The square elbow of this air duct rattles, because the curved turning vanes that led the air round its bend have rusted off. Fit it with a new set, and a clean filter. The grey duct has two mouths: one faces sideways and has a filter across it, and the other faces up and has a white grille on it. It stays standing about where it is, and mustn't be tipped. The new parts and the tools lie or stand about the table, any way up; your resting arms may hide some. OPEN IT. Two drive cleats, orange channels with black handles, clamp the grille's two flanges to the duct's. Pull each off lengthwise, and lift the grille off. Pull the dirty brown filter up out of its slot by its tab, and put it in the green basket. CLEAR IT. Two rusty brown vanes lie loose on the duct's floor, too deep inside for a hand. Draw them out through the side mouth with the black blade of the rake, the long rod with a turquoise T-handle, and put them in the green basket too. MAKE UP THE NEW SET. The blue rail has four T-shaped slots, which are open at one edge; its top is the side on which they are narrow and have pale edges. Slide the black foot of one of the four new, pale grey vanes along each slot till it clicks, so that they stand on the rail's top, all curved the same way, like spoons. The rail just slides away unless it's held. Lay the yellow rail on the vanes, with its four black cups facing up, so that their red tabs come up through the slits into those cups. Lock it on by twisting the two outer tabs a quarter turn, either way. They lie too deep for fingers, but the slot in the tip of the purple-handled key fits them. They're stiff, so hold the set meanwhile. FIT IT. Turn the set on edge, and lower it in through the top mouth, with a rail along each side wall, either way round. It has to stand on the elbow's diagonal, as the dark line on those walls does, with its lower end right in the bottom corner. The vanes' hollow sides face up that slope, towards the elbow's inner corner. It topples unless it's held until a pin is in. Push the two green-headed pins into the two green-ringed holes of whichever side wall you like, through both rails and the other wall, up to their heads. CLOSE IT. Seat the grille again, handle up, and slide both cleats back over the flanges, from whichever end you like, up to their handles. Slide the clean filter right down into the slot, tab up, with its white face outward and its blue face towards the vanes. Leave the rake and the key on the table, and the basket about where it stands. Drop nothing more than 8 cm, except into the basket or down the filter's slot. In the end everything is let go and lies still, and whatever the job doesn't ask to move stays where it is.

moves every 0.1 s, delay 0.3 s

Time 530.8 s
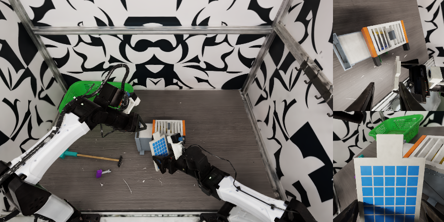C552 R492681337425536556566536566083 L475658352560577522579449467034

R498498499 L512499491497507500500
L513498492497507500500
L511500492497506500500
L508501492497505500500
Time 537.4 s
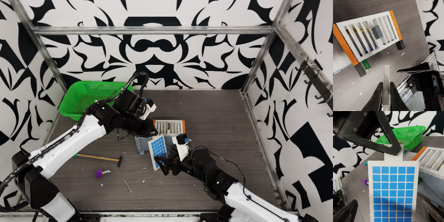C552 R495673333422527556562537569089 L488666350561578516576449459009

R504513499497500496500 L493459515510492502492
R503509500499500497500 L492447516514491504492
R503507501 L492456514513491505492
R503506501 L487469511511489510492
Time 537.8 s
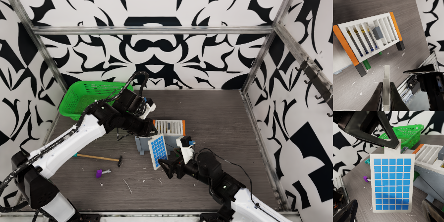C552 R499673330422529556563537568089 L488663351561577519576450459009

R502505501 L482478511511487514492
R501504500 L477481514512484517492
L473481516514483517492
L469486518514481518492
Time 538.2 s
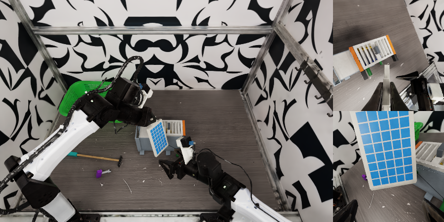C552 R499675330423531556564537568089 L487648355557575535581458459009

L467491520514481518492
L466497522514480518492
L466500523515480518492
L466505524514480516492
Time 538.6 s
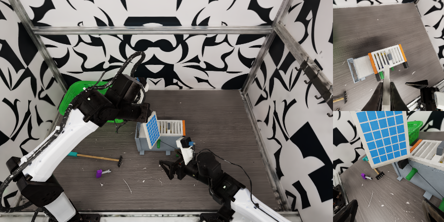C552 R499675330423532555564536568089 L481642359540576551591475466009

L469509522513481514492
L472505520513483510492
L478494516513487505492
L482489512513489501492
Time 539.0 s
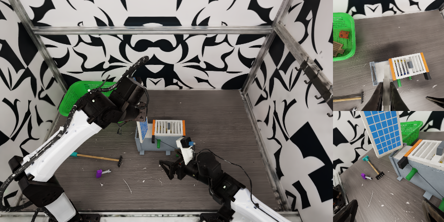C552 R499675330423532555564536568089 L473646364518575564598494480009

L484486509513491498492
L484487507513491497492
L486488507512492497492
L488488508511492497492
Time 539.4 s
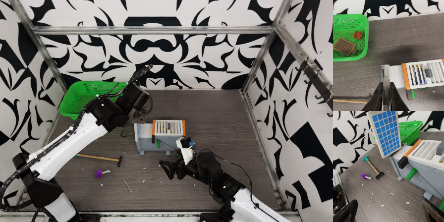C552 R499676330423532555564536568089 L469652368505572569599504489009

L489489508511493497492
L490487506509494498492
L492486503510495496492
L494486501512495493492
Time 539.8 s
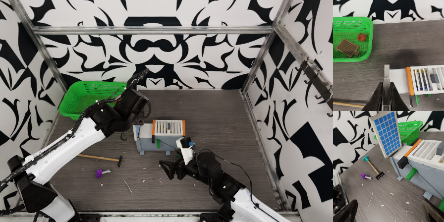C552 R499676330423532555564536568089 L467654369502568573600504494009

L493487501510495494492
L494487501508496496492
L497488503506497498492
L496489502505497499492
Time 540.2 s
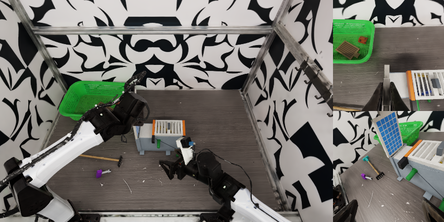C552 R499675330423531555564536568089 L465654369503563578600500497009

L495489502505497499492
L495488501504497499492
L496490500504498499492
L496491500503498499492
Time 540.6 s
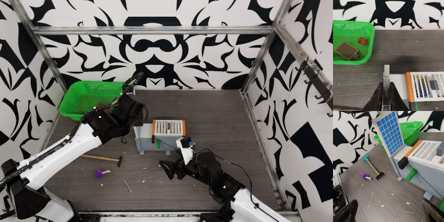C552 R499675330423531555564536568089 L466654370503562579600498497009

L497493500
L499497500
hold
hold
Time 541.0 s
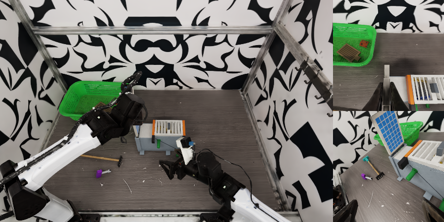C552 R499675330423531555564536568089 L465651370502559581600498499009

hold
L501503501499501501492
L502505501
L503507502498501502492
L503510502497501502492
L504512503497501503492
L504514503497501503492
L505516504496501503492
L505518504496501504492
L506519504496501504492
L505519504496501504492
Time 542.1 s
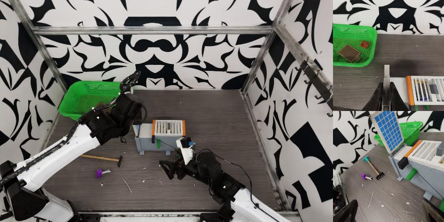C552 R499675330423531555564536568089 L464651370501558581600498500009

L505516503496501503492
L504514503496501503492
L504513503497501503492
L503512502497501503492
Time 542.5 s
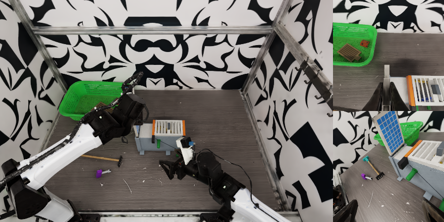C552 R499675330423531555564536568089 L465653370500559580600499500009

L503511502497501502492
L503511502497501502492
L503510502497501502492
L502507501
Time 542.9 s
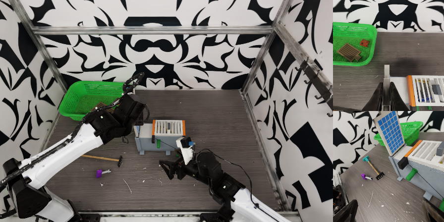C552 R499675330423531555564536568089 L465654371500560580600500500009

L501503500
hold
hold
hold
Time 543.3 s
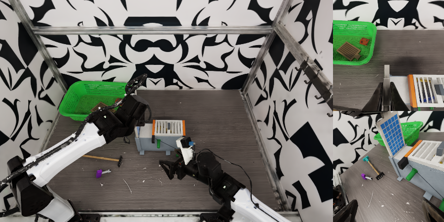C552 R499675330423531555564536568089 L466656371499561579600501500009

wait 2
L499503502501500499492
L498508504503500498492
L499515504503500498492
L500519504503500497492
L499515504504500496492
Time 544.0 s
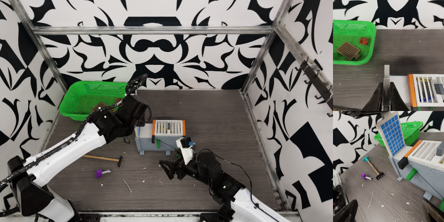C552 R499675330423531555564536568089 L466657371499562579600502499009

L499514504504500496492
L499513503505500496492
L499513503505500496492
L499514503504500496492
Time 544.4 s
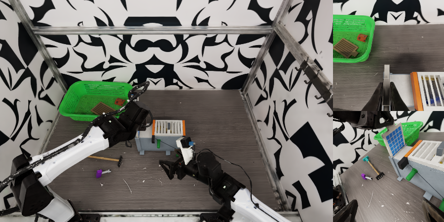C552 R499675330423531555564536568089 L466666371499563578600503499009

L499515503504500496492
L499517503503500497492
L499519502503499497492
L499511502503499497492
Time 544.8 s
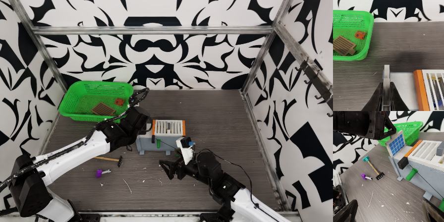C552 R499675330423531555564536568089 L466672371500562578600502499009

L499511502503499498492
L499511502
L499510502
L499510502
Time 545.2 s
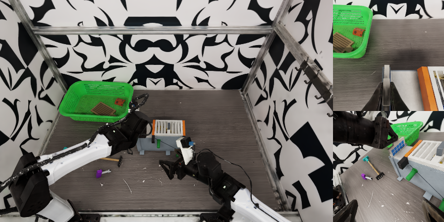C552 R499675330423531555564536568089 L466678371500561579600502499009

L499510502501499499492
L498511502
L498512501
L498513501
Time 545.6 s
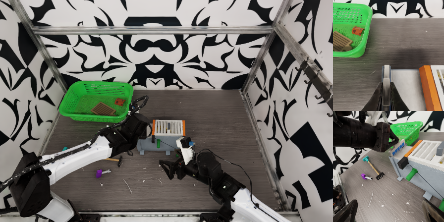C552 R499675330423531555564536568089 L466680371500561579600501499009

L498513501
L498512501
L498509501
L498507501
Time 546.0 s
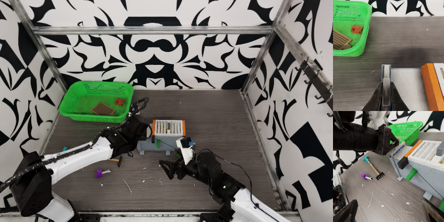C552 R499675330423531555564536568089 L466683371500561579600501499009

L498505501
L498505501
L498504501
L498502501
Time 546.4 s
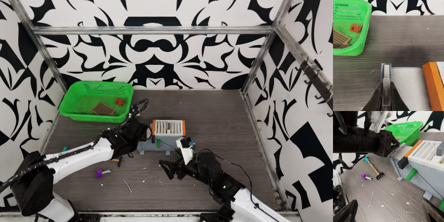C552 R499675330423531555564536568089 L466685371500561579600501499009

L498500501
L498500501
L498500501
L498500501
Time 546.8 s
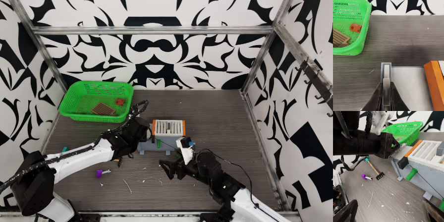C552 R499675330423531555564536568089 L466686371501561579600501499009

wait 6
L499499500500500501522
L499499500500500501522
L499499500500500501518
hold
hold
hold
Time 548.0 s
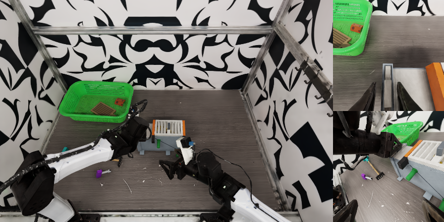C552 R499675330423531555564536568089 L465686372500561580600500499030

hold
L502492493
L503484487
L502476483
L503466481
L494458485499501499500
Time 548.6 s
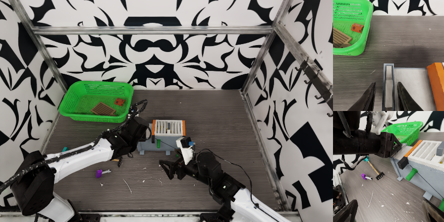C552 R499675330423531555564536568089 L464686371499562579600503500030

L485457489497502500500
L471466492492505503500
L460478493487508506500
L462488492486510507500
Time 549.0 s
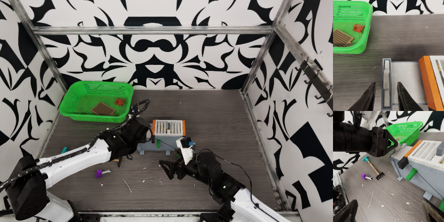C552 R499675330423531555564536568089 L465679367500562579600503498030

L465493487485514506500
L467496482484517505500
L469495482485516504500
L470494478485517502500
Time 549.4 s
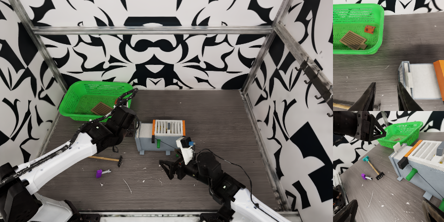C552 R499675330423531555564536568089 L453672367497568573600508496030

L472495474485519500500
L473496472486518499500
L477496469487518498500
L484498468488518497500
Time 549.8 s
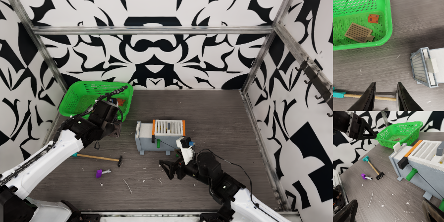C552 R499675330423531555564536568089 L440673364500578562598512485030

L488499470489517496500
L491499473490515495500
L496499477492512495500
L499500479494511495500
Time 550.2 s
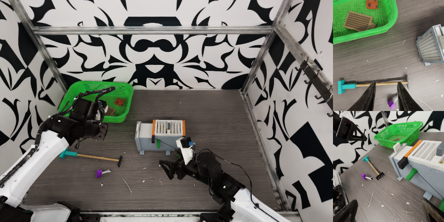C552 R499675330423531555564536568089 L428672357506586551595510472030

L501499481495509495500
L501499483496507495500
L501501484496506496500
L501502484495506496500
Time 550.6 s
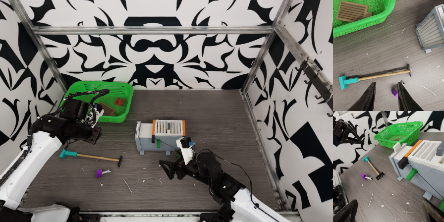C552 R499675330423531555564536568089 L425673353510589544593507465030

L500503484495506496500
L500503485496505496500
L502502487497505496500
L504501488498504496500
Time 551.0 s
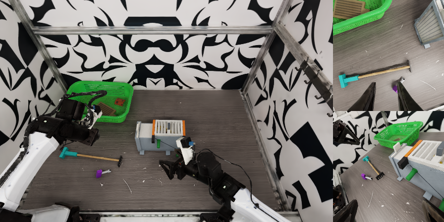C552 R499675330423531555564536568089 L424674351512590541592505462030

L505500490498503496500
L505499491498503496500
L505499491498503496500
L505499492499502496500
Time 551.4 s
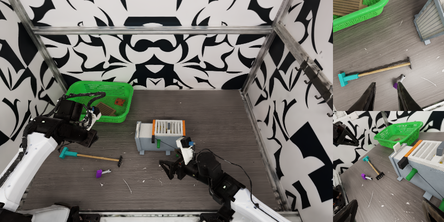C552 R499675330423531555564536568089 L423675350513591539592504460030

L504499493499502496500
L503499495499501497500
L502500498
hold
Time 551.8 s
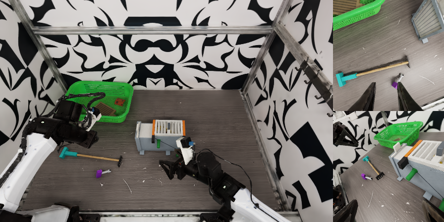C552 R499675330423531555564536568089 L424674348516591539591502459030

hold
hold
hold
hold
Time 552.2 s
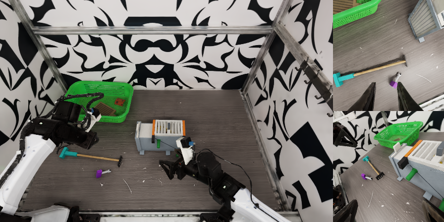C552 R499675330423531555564536568089 L424674347518591538591500458030

hold
hold
hold
hold
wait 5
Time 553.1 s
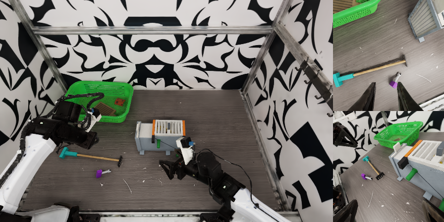C552 R499675330423531555564536568089 L424674347518591537591500458030

done
